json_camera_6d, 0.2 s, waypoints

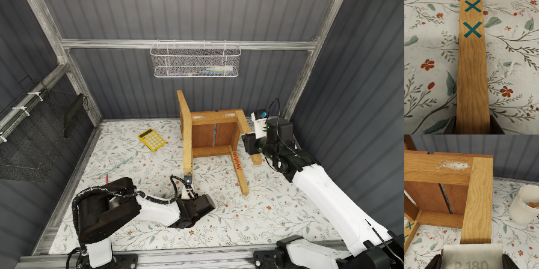R 185 8 721, -23 -28 93, 97 -17 19, 54. L -56 265 826, -4 -13 99, 100 -2 4, 28. Camera 805, 2 -68 -73
{"right": {"position": [0.185, 0.008, 0.721], "rotation": [-0.107, -0.946, -0.305, 0.968, -0.169, 0.186], "gripper": 0.054}, "left": {"position": [-0.056, 0.265, 0.826], "rotation": [-0.010, -0.992, -0.128, 0.999, -0.015, 0.037], "gripper": 0.028}}

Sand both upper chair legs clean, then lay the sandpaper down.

{"right": {"position": [0.188, 0.023, 0.734], "rotation": [-0.114, -0.969, -0.218, 0.974, -0.152, 0.166], "gripper": 0.050}, "left": {"position": [-0.056, 0.267, 0.826], "rotation": [-0.008, -0.993, -0.115, 0.999, -0.012, 0.034], "gripper": 0.019}}
